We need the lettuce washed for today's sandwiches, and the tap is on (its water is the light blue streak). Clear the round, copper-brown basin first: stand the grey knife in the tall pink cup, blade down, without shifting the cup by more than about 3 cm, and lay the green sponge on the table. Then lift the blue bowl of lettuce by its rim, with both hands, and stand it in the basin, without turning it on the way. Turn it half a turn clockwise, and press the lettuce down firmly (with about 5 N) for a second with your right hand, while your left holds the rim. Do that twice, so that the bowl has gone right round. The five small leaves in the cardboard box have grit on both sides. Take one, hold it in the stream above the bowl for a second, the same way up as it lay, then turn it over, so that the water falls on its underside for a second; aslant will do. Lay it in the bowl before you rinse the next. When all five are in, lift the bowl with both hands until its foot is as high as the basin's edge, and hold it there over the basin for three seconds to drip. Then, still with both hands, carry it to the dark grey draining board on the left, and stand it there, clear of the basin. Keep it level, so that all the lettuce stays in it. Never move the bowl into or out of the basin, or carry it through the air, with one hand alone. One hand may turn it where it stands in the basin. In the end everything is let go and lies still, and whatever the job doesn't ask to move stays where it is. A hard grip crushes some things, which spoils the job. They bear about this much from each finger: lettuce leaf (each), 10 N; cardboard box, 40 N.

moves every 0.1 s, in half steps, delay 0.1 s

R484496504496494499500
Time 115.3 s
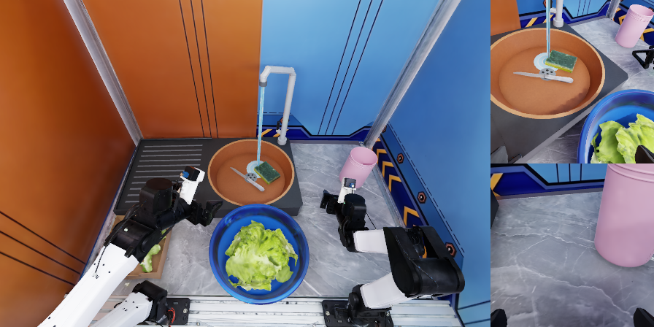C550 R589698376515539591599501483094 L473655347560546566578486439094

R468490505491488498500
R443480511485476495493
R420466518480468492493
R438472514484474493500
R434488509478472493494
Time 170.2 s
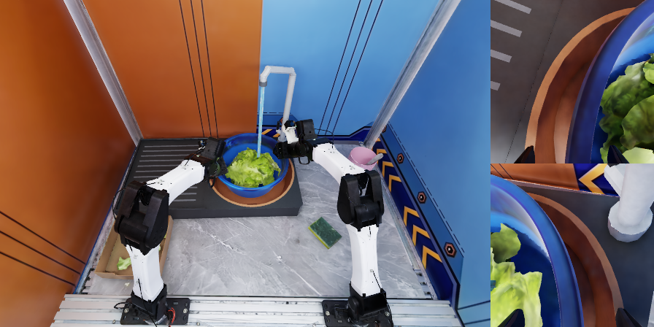C550 R538689424461571559592523533067 L470692401500580560593478529054

L501480504
R511478485 L500458490
R522456468 L499436476
R525436464502492500500 L482410465502500498500
R527416463503484497500 L468396460499500496500
R512418489507472496495 L448412479497502495500
R494434512507462496495 L436430498494502493500
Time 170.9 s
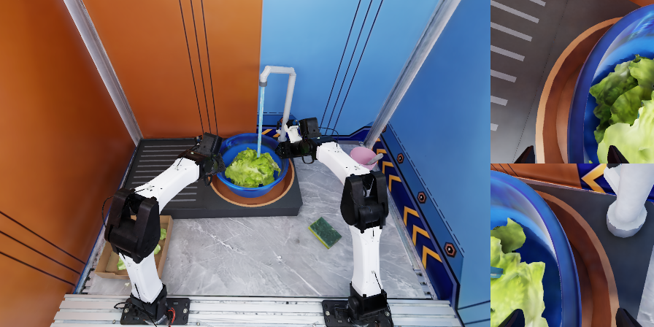C550 R540685422459571557590522537067 L468681397502579561593476528054

R475480524505464497490 L448460504495502495500
R466550522495470495491 L473478500496504499500
R469598507482480494494 L501486494498508498500
R472594504483490496500 L509484496500508500500
R476558503489494498500 L508480500502506500500
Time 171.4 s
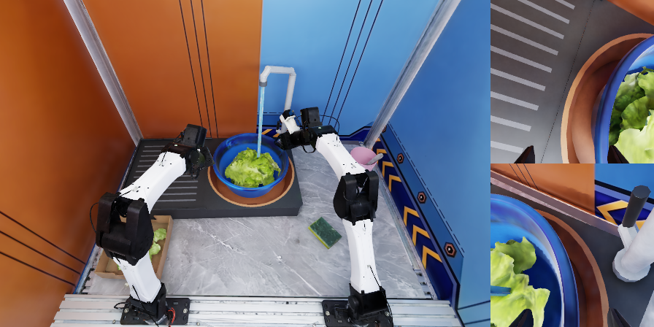C550 R537683430450568554583518553055 L459676397502581558591475532054

R471526507 L506480501502506500500
R477504505500498500495 L507480503
R485502499498498500495 L504486501
R494506491494500499490 L502492500
R498508492494500499490 L500496500
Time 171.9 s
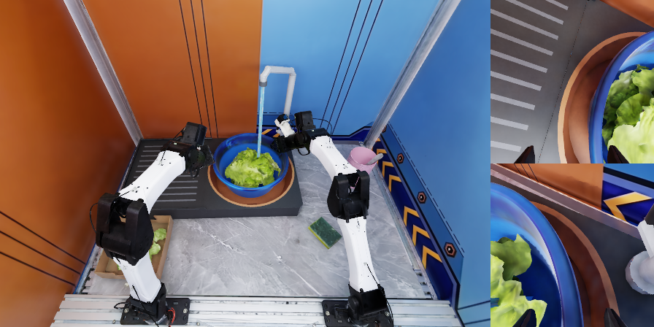C550 R533688432449568553582518555049 L460674397504581558592474529054

R498510492494500499490 L500496500
R498512490494500499490 L500496502
R498512492494500499490 L500496502
R498508492496500499490 L500496502
R499506494496500501490
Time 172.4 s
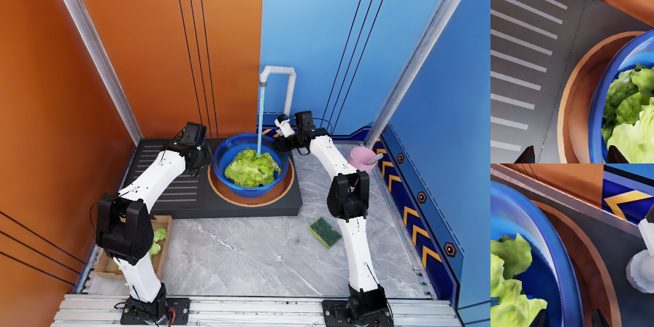C550 R533688432450569552582519554030 L460674397504581558592474529054

R497502497498500500490
R498502498498500500490
R500500500500500500490
R498500500500500500492
R500502500500500500495
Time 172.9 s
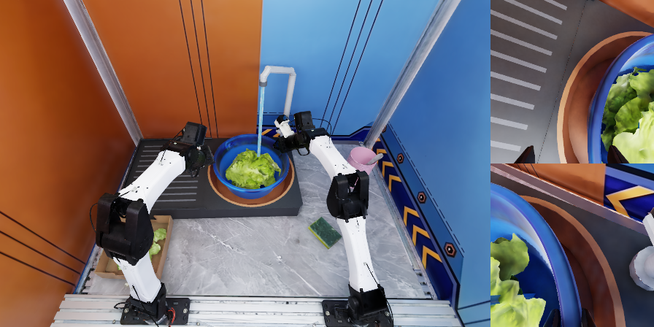C550 R533689431450570551582520554015 L460674397504581558592474529054

R502500500500500500495
R500502500500500500495
R508500490500510500505
R516502480500520500500
R527502465500534500500
R531502454498546500500
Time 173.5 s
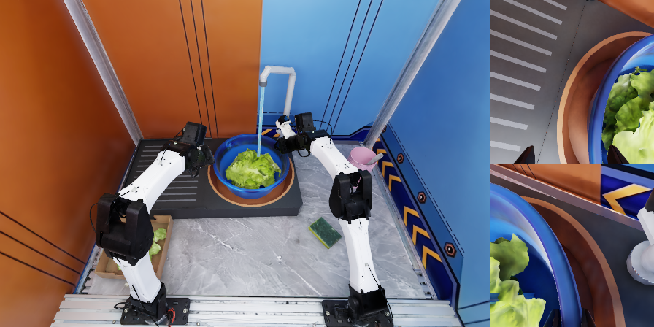C550 R534689430451569554584520550015 L460674397504581558592474528054

R531502446498552498500
R528502444498556498500
R524502443498558500500
R524500441498560502500
R523500437498562502500
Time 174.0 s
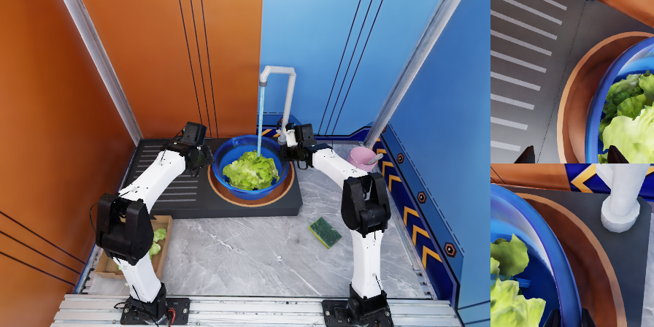C550 R539689420470569565595519524015 L460674397504581558592474528054

R522500436498562502500
R520500432498562502500
R517500431498562502500
R515500429497564503500
R512500428497564503500
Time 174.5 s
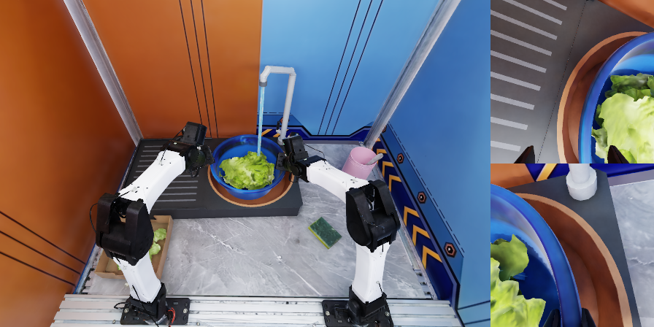C550 R539689408493569572598519491015 L460674397504581558592474528054

R510500426497564503500
R511500422497566503500
R509502420497566503500
R505500421497566503500
R495500425497564503500
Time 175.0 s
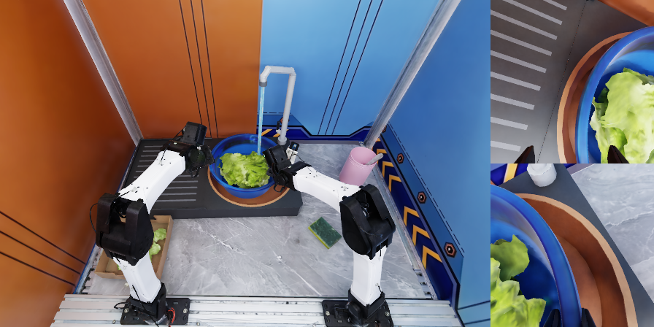C550 R536689397517569570589520459015 L460674397504581558592474528054

R496502435498562500500
R510502453500550498500
R517500455499546496500
R519500459497542497500
R516500462497540495500
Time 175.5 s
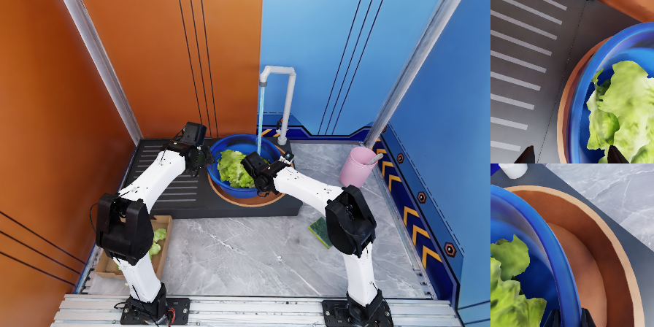C550 R529689388533570563574522436015 L460674397504581558592474528054

R518500463498536492500
R524498468498528490500
R522498470498524490500
R521498473496522491500
R517498474496522491500
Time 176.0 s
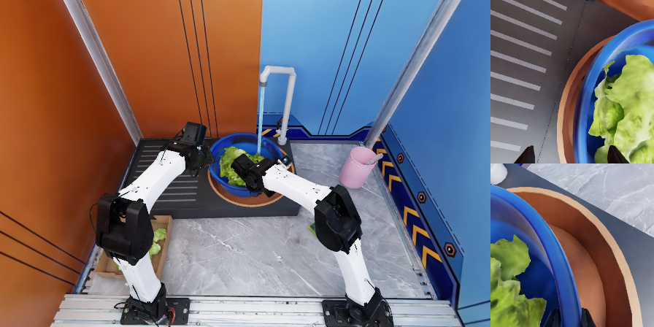C550 R527689385542570557563523426015 L460674397504581558592474528054

R514498472496522491500
R517498474496518491500
R519498477496514491500
R522498481496510491500
R523498485496506493500
